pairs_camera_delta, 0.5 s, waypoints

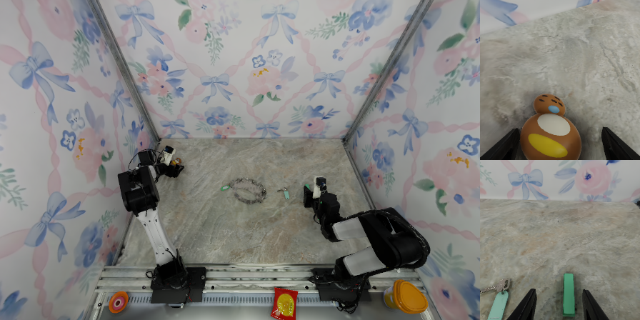R 327 132 921, -2 -52 85, 100 -2 1, 45. L -349 26 1080, 37 -18 91, 89 34 -30, 79. Camera 886, 0 -63 -78

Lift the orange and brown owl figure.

R: position x=-5 y=+7 z=-17 rotation rx=-3.3 ry=+1.4 rz=+0.9 | L: position x=-6 y=-2 z=+8 rotation rx=-0.1 ry=-1.4 rz=-0.6 grip=+1
